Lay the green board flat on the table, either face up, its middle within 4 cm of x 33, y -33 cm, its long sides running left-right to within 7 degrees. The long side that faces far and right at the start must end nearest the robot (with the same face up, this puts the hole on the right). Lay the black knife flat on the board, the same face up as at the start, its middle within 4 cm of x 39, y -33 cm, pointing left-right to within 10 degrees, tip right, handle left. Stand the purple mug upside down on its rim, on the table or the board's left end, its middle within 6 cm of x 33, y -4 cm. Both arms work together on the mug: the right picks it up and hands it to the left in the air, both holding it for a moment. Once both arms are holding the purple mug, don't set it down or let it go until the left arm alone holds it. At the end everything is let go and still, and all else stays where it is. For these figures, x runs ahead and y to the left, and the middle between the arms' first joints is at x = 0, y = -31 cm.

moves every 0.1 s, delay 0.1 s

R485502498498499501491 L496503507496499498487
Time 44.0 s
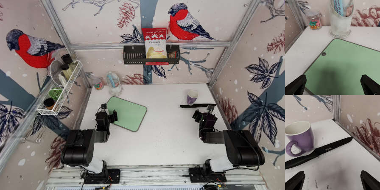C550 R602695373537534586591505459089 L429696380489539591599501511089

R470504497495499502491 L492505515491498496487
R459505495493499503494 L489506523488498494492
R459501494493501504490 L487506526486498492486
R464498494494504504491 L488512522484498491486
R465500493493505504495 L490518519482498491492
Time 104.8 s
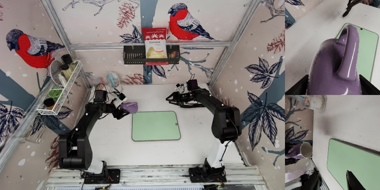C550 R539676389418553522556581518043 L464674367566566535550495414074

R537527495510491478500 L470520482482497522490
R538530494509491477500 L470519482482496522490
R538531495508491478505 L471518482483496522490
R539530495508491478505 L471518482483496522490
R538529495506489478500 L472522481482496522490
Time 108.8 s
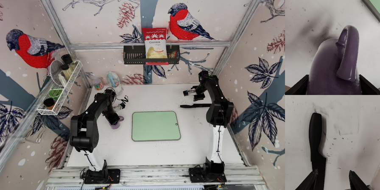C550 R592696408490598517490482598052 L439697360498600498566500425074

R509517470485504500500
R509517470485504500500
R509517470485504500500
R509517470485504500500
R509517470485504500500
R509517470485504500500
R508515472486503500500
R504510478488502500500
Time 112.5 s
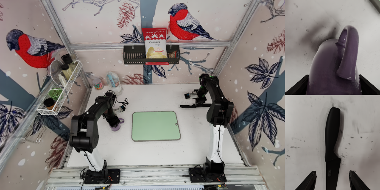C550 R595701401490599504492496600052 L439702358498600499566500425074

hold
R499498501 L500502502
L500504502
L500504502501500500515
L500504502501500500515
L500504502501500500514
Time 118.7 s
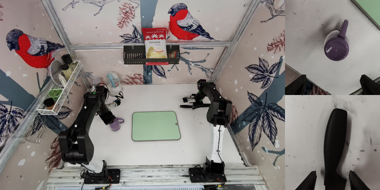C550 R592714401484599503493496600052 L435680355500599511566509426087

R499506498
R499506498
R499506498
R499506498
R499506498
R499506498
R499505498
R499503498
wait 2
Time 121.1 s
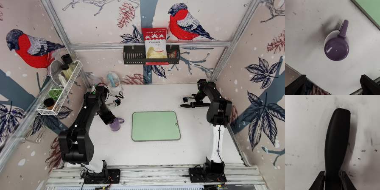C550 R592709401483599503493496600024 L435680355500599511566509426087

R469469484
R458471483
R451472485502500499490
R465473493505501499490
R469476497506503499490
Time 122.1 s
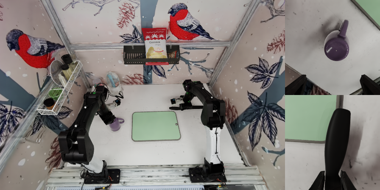C550 R564707390483598494492505600024 L435680355500599511566509426087

R462479496507503499490
R470479497507502498490
R468479498507502499490
R468479497507503499490
R464479495507503499490
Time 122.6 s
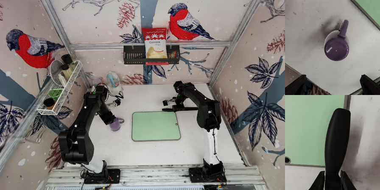C550 R550707386483598494493505600024 L435680355500599511566509426087

R470478497507503499490
R467478497507502499490
R467478497507503499490
R463478497508503499490
R469478500508503500490
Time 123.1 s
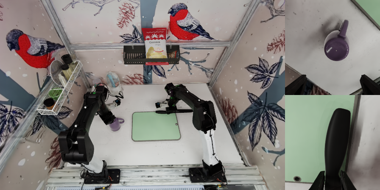C550 R536707381485599493494506600024 L435680355500599511566509426087

R466481501508503501490
R465484502508503501490
R460488502507503501490
R467490503507502500490
R466498500505502500490
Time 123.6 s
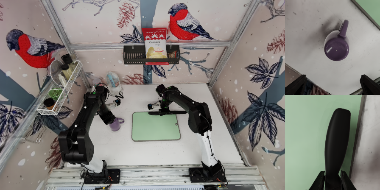C550 R522704377484599496494503600024 L435680355500599511566509426087

R467504498504503499490
R464506499504503499490
R467503501505503500490
R469500501505502500490
R475497504505503501490
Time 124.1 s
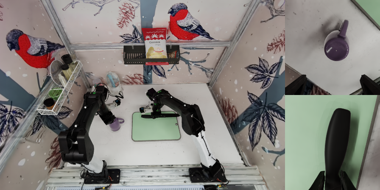C550 R510709373485599494494505600024 L435680355500599511566509426087

R477497506505503501490
R481498503505502500490
R483498502504502500490
R485497503504501500490
R486495505505501500490
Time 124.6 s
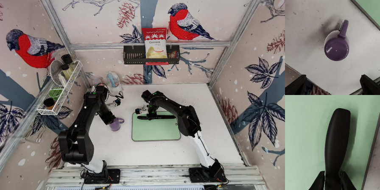C550 R503711372485599495496504600024 L435680355500599511566509426087

R488495505505501500490
R489495503504501500490
R488496503504500500490
R490496504504500500490
R493495505504500500490
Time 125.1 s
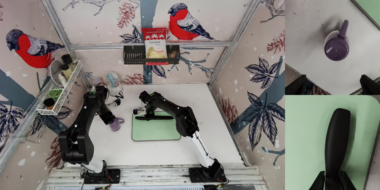C550 R499711371485599496497504600024 L435680355500599511566509426087

R495494505504500500490
R496493506504500500490
R496493506504500500490
R496493506504500500490
R496493506504500500490
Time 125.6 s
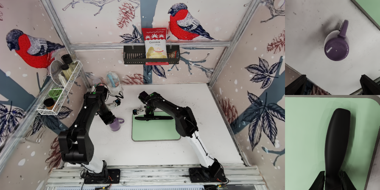C550 R499712371485599496497504600024 L435680355500599511566509426087

R496493506504500500490
R496494506504500500490
R497494505504500500490
R497494505504500500490
R497494505504500500490
R497494505504500500490
R497494505504500500490
R497494505504500500490
R496494505504500500490
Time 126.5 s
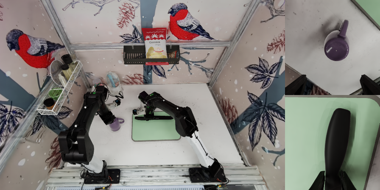C550 R499711371485599496497503600024 L435680355500599511566509426087

R496494505504500500490
R497495504503500501490
R498496503
R499497503
R499497503
R499497503
R499497503
R499497503
R499497503
R499497503
R499499503
R499501502
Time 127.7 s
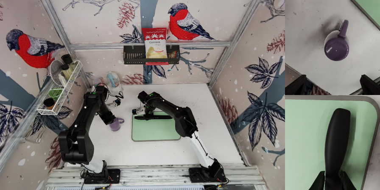C550 R498711372485599498497501600024 L435680355500599511566509426087

R499503502
R500505500
R501506500
R502508499
R501507499
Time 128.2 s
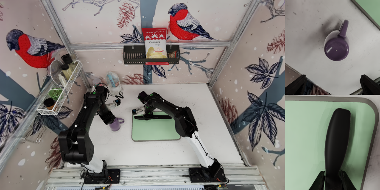C550 R498712373485599499497500600024 L435680355500599511566509426087

R501508499
R501508499
R500500500
R500500500500500500490
hold
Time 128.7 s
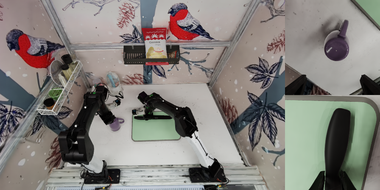C550 R498712373484599500497500600024 L435680355500599511566509426087

hold
hold
R500501500
R500501500500500500528
R500501500500500500528
R500501500500500500525
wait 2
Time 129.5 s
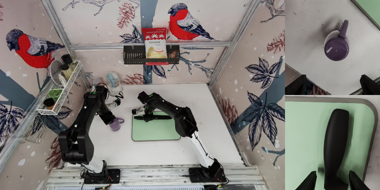C550 R498712373484599500497499600052 L435680355500599511566509426087

hold
R502489498
R503477497
R507459492
R511446488
R520440478
R526434471
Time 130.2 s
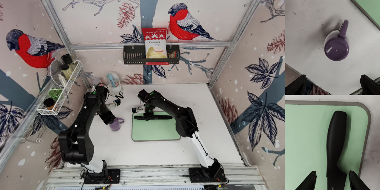C550 R499704371485599499497500600052 L435680355500599511566509426087

R522448477
R515468483
R508489491
R507501493497500497500
R506501494498500498500
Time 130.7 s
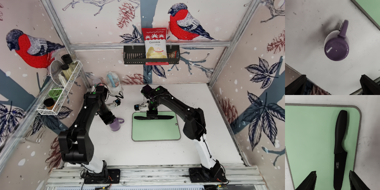C550 R503690367482598502497498600052 L435680355500599511566509426087

R505501495
R504501496
R504500496
R503499497
R503499497
R503498497
R503498497
R503498497
R503499497
R503499497
R503498497
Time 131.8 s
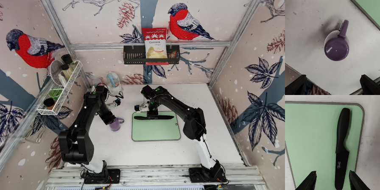C550 R504691366484599500497499600052 L435680355500599511566509426087

R502497498
R502497498
R502497498
R502497498
R502497498
R502497498
R502497498
R502497498
R502497498
R502497498
R501497499
R501496499
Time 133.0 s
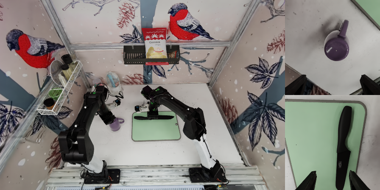C550 R504691365485599499497500600052 L435680355500599511566509426087

R500495500
R500495500
R500495500
R500495500
R500495500
R500495500
R500495500
R500496501
R499497501
hold
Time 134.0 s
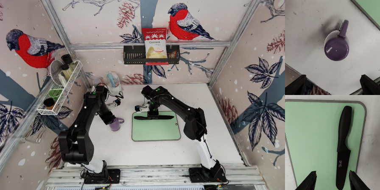C550 R505690365484599500497499600052 L435680355500599511566509426087

hold
hold
hold
hold
hold
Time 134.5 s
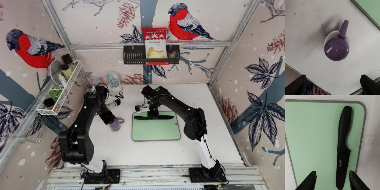C550 R505690365484599500497499600052 L435680355500599511566509426087

done
